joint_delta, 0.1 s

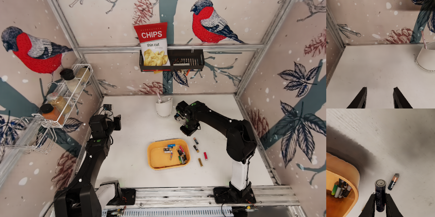R joints 35 114 94 -71 4 -7, 315 -98 96, 2 -5 -100, 65 -76 5, 13. L joints 9 63 37 3 12 4, 366 323 213, 92 -6 -39, -6 -100 1, 37. Camera -109 55 858, 63 0 -77, -1 -100 -1

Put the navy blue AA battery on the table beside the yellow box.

R462563458611470308494 L500500500500500500501
